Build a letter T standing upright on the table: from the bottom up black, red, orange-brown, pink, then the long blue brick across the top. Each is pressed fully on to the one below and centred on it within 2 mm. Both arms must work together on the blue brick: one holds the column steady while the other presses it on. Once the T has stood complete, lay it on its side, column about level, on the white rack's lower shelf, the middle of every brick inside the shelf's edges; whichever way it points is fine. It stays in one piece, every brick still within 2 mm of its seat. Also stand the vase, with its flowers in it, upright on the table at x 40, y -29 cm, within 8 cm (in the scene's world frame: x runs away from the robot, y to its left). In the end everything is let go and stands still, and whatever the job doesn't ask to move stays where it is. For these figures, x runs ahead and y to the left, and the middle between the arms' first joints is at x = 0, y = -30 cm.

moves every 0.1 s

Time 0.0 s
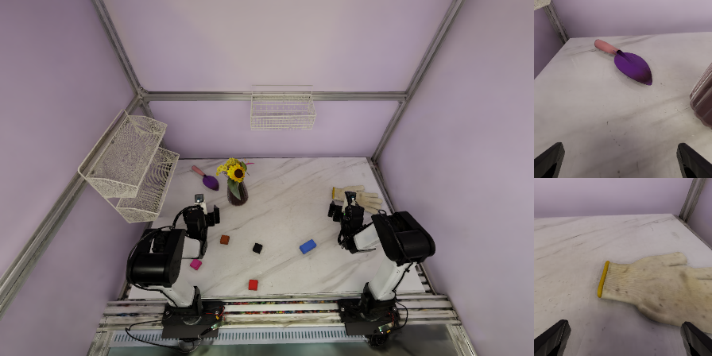C550 R588709386517535592598496483093 L431704378484539591599510513093

L511500485495501499493
L521499470490501499493
L533498451485502498490
L537499441482500498494
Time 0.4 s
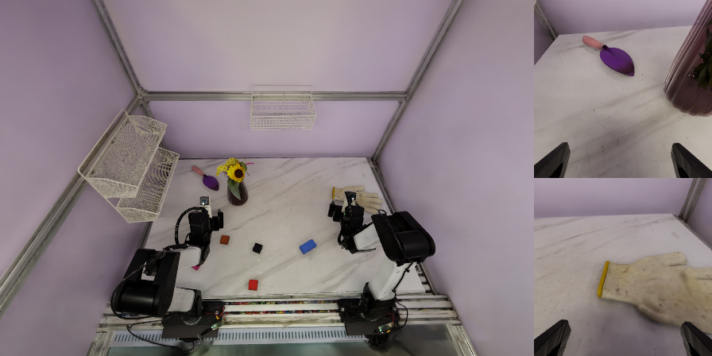C550 R588709386517535592598496483093 L441700370490543590599510506083

L536511432475499498491
L532523426469497500493
L528528424465495502490
L526521425466494502493
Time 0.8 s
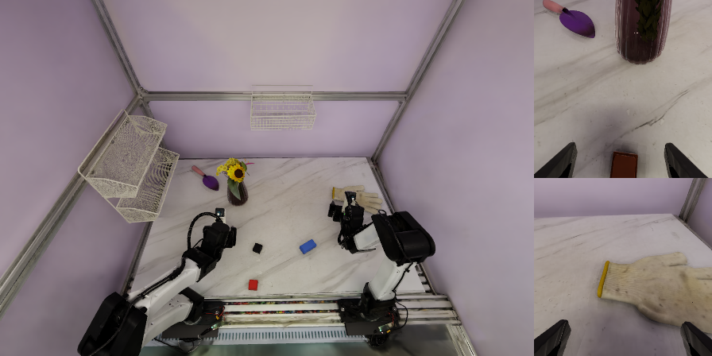C550 R588709386517535592598496483093 L459701350500563577600507495071

L523516425468493503490
L520513425469492503493
L519513427470492504493
L519511429471491504500
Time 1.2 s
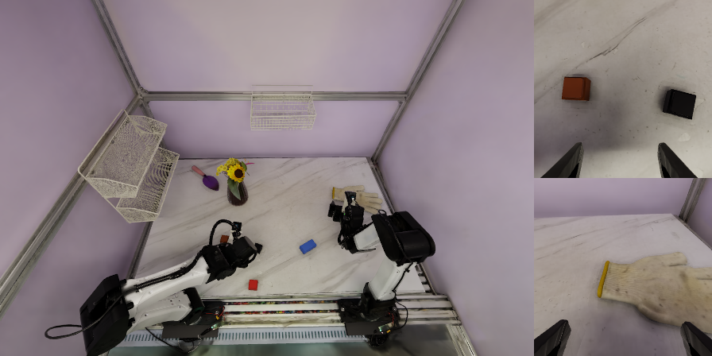C550 R588709386517535592598496483093 L473705328501584555599506488061

L520511432473492503500
L522510435474492501500
L519509445475492501500
L517508454476493500500
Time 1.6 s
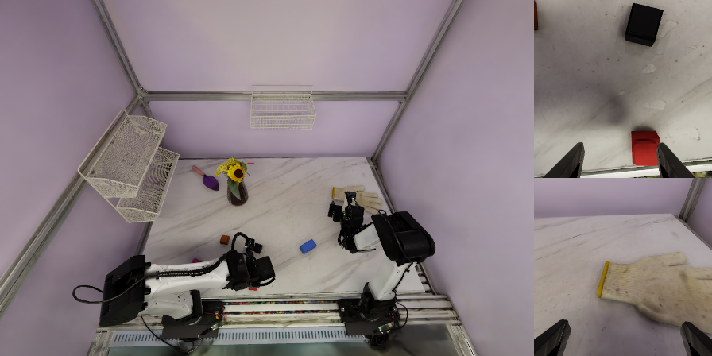C550 R588709386517535592598496483093 L483709309500595532599504487060

L513506464479495500500
L510505470481497500500
L505502479486498501500
L501500488491498501500
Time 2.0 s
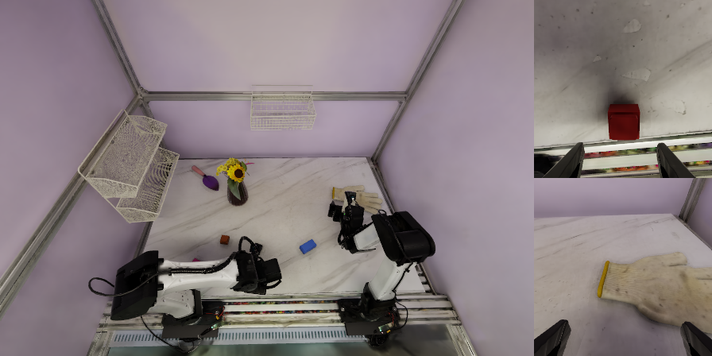C550 R588709386517535592598496483093 L487711302501599517599501489060

L498497493496498501500
L497496496498498502500
L496496498
L496496499
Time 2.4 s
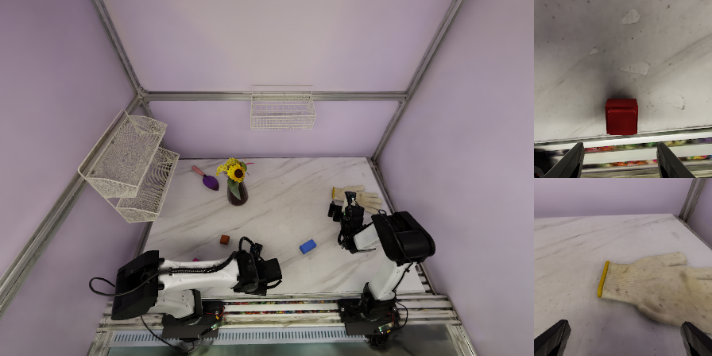C550 R588709386517535592598496483093 L487711301501599513599500490060

L496497499
L497498499
L497499500
L499500500
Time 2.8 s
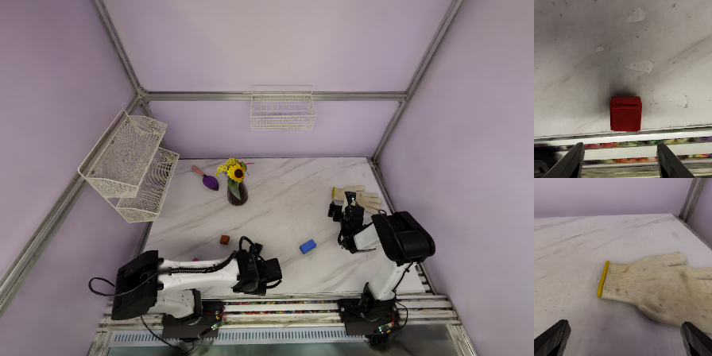C550 R588709386517535592598496483093 L486710301499599513600502491060

hold
hold
hold
L503516504
L506531508
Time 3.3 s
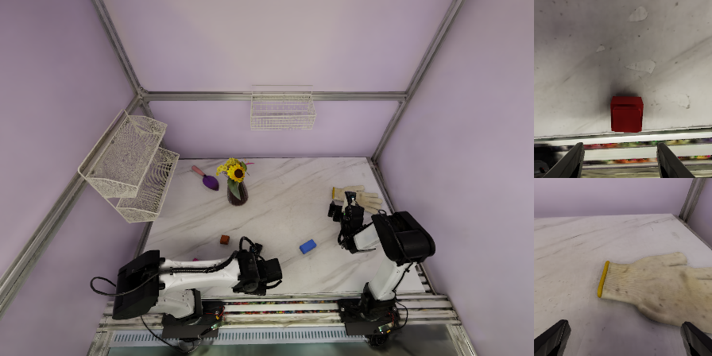C550 R588709386517535592598496483093 L487712301499599513600503491060

L504533508
L503527507
L504514506501501496500
L504508505501501497500
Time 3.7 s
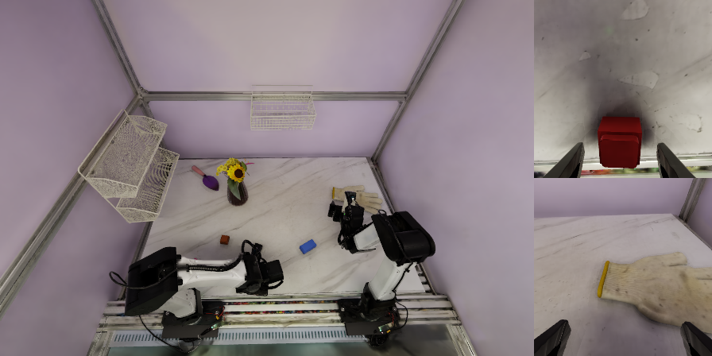C550 R588709386517535592598496483093 L488719302498599512600503491060

L500506503
L498505502
L497505501500501500494
L496505501500501500494
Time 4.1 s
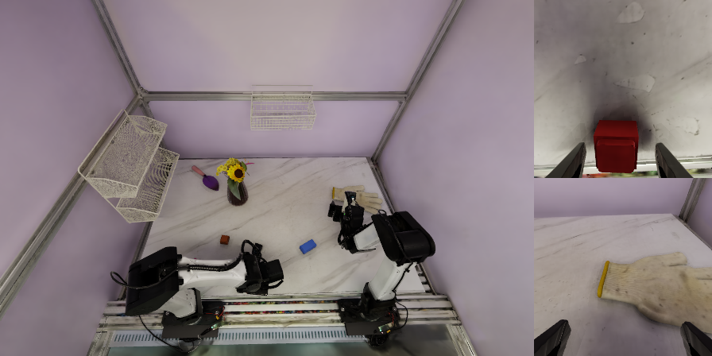C550 R588709386517535592598496483093 L488719302500599513600502491056

L496504501
L498502501
hold
hold
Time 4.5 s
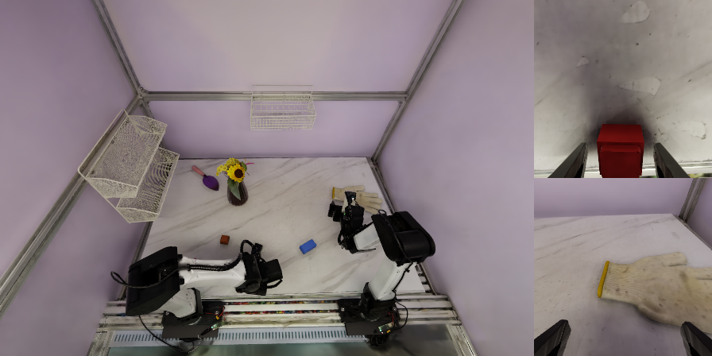C550 R588709386517535592598496483093 L487720303499599513600502490054

L499500499500500500489
L499500499500500500489
L500500499500500500494
L500499500
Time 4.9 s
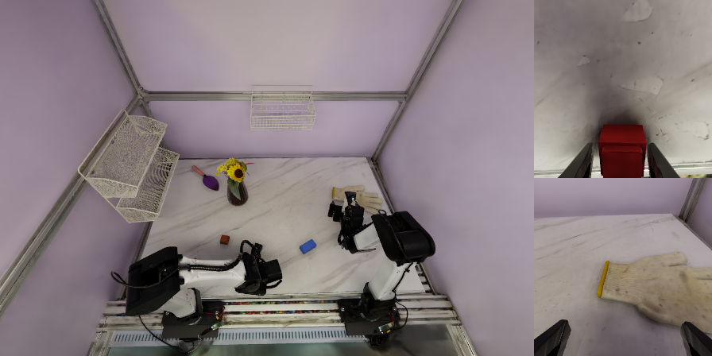C550 R588709386517535592598496483093 L487721303499599513600502490044

hold
hold
L501499500500500500474
L501499500500500499474
L501499500500500499486
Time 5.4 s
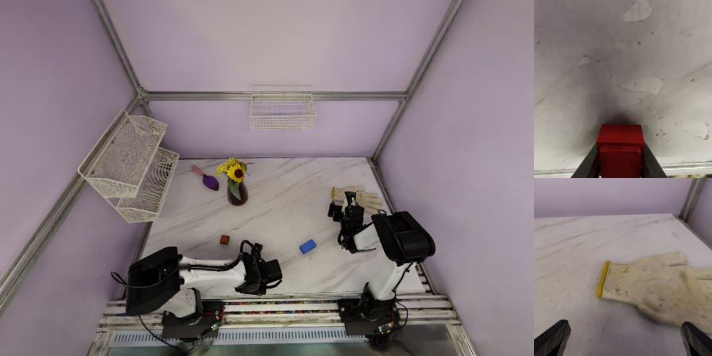C550 R588709386517535592598496483093 L487720303499599513600502490031

L501499500500500499487
L501499500500500500487
L500500500500500500487
L501492500
L501485500
L504474512500504500490
L507465523500507500490
L510466543500512500490
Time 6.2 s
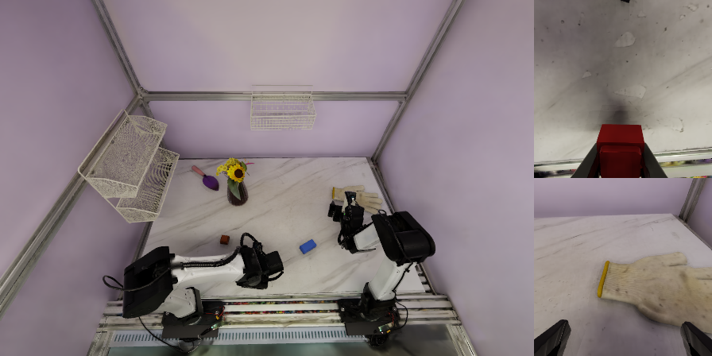C550 R588709386517535592598496483093 L490713308502599513599499489031

L509472555500516502490
L508486556499520504490
L508497551498522504490
L507503540498523503490
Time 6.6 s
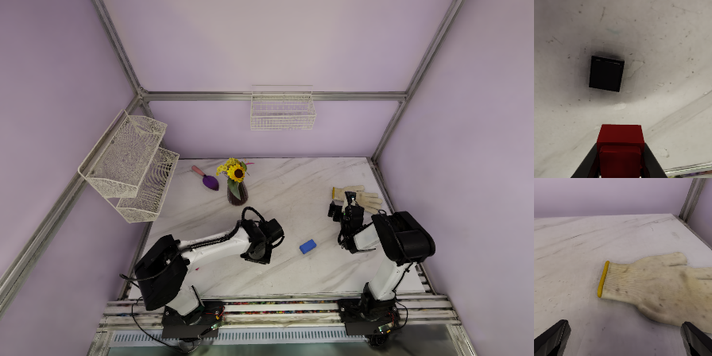C550 R588709386517535592598496483093 L492708326503599513597500477031

L507503534499521502490
L503506524500516501490
L501510518500511500490
L499512512500507499490
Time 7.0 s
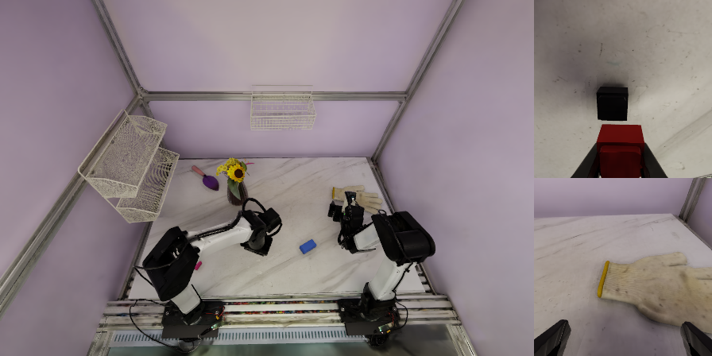C550 R588709386517535592598496483093 L492709333503599511594501465031

L498513509500504499490
L499512505
L501509503
L502507503
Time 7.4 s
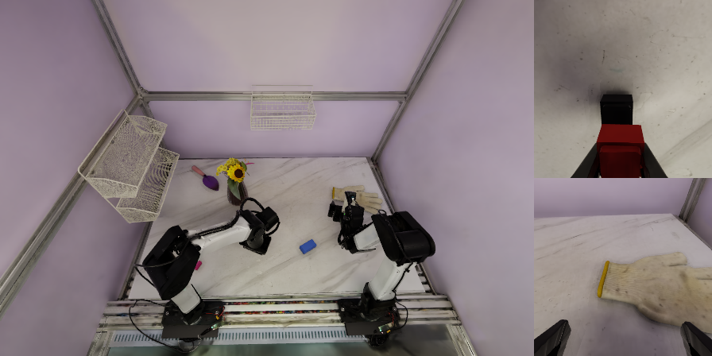C550 R588709386517535592598496483093 L491710335504599512592501462031

L502506502
L501507501
L500505501
L500503500
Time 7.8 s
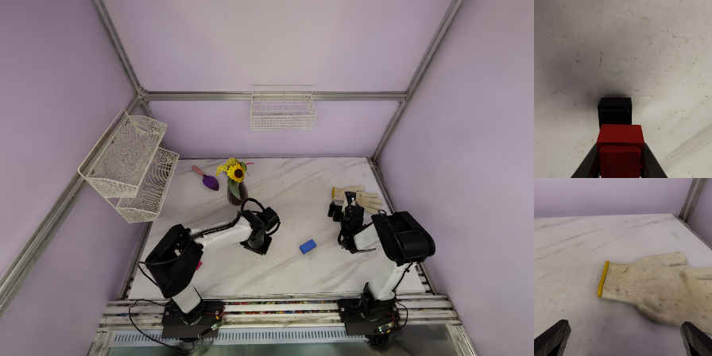C550 R588709386517535592598496483093 L491712335504599511592500461031

hold
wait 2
L499502503
L499504506500498500490
L499505508
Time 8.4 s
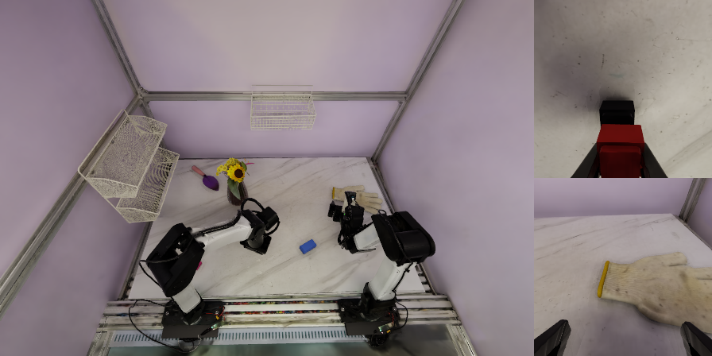C550 R588709386517535592598496483093 L491713336504599511593501462031

L500504508
L501501505
L501499503
L501498502
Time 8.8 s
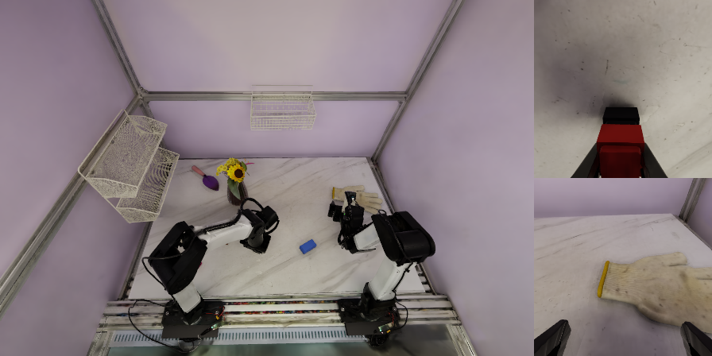C550 R588709386517535592598496483093 L491714337504599511593501463031

L501498502
L501498502
L501498501
L501498501
L501498501
L501499501
L501499501
L501499501
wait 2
L501498502501499499490
L501498502
L501499502
hold
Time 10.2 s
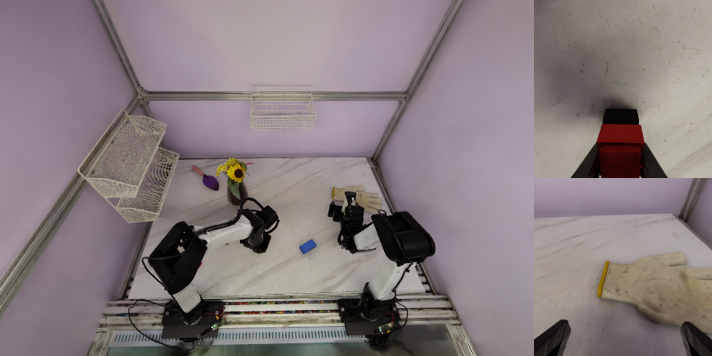C550 R588709386517535592598496483093 L491714337504599511593500463031

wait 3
L499502499500499501490
L499505499499499502490
L498505499
L498506498
L498507498498500502490
L498507499498500503490
L498508498498500503490
L498508498498500503490
